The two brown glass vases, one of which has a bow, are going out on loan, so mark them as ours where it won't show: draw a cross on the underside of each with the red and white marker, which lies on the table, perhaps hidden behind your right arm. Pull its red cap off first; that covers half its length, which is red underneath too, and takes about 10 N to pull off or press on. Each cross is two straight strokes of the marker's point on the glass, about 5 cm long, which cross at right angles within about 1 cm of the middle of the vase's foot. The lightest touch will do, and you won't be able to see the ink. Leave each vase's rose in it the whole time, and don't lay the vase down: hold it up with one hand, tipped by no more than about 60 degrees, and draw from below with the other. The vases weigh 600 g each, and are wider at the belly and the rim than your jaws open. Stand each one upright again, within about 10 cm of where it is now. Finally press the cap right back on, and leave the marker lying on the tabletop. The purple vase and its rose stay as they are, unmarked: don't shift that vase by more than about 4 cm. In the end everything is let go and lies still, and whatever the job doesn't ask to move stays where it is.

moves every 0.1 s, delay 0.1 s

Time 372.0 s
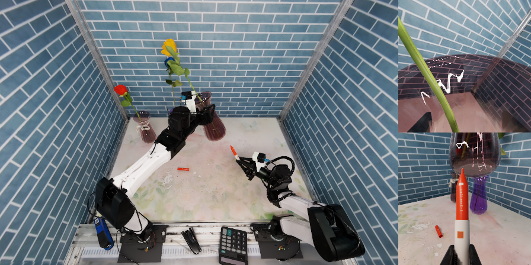C551 R550672349417495556556500583014 L511621386557503582573453450070

R497493510502503499490 L497498500496498496490
R497492510503503499490 L497496499497498495490
R497491509503503500490 L497495499498499495490
R498492509503503500490 L499496501498499496490
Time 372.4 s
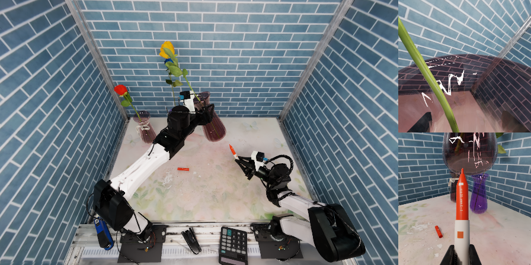C551 R549672350418496556557501582014 L510620385556504582573450453070

R499493509503503499490 L499498502498499497490
R499492508503502499490 L500500504498499498490
R499492508503502499490 L501502504
R499492507503502500490 L501502504
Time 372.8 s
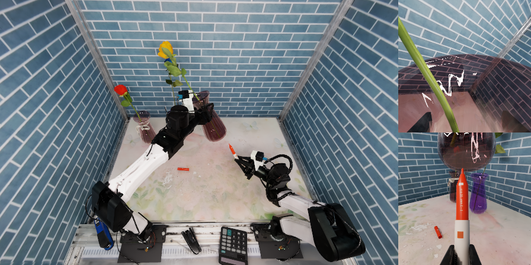C551 R549672351418496557557501582014 L510619384556504582572448453070

R500494506503502500490 L501501504
R500498504 L501501504
R500497502 L501501504
R500496501 L501501504
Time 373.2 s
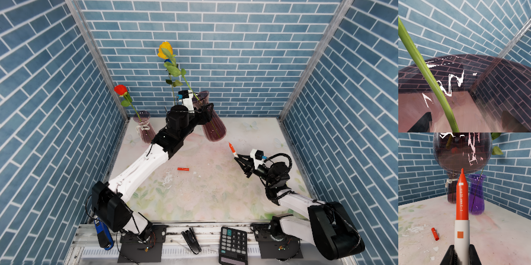C551 R549671352419496558558500581014 L510619385556505583572448454070

R500496500 L502502504
R500497499 L502502504
R500498499 L502503504
L502504504
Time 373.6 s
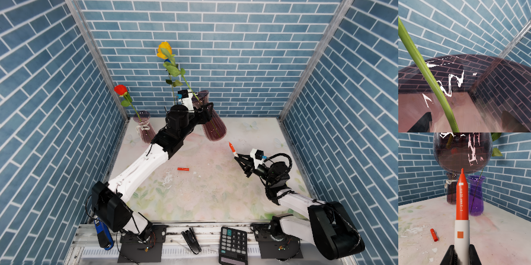C551 R549671353419495559559499581014 L509618385556504583571447455070

L502504504
L502504504
L502503503
L501502502
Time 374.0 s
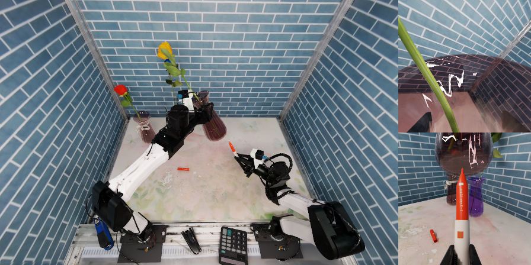C551 R549670353419494558559499581014 L510619385556504583572447455070

hold
L500498500
L500498500
R497503502 L500498500
R495504504 L500498500
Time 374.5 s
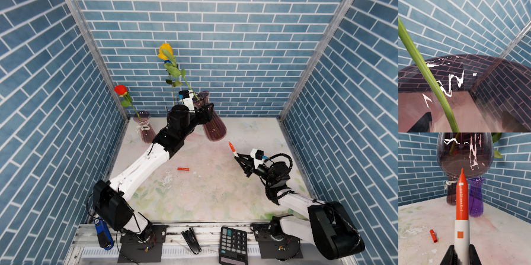C551 R549670353419494558559499581014 L510619385556505583572447455070

R488508510 L500498499
R484509515 L500498499
R480509519 L500498500
R480507521503502500490
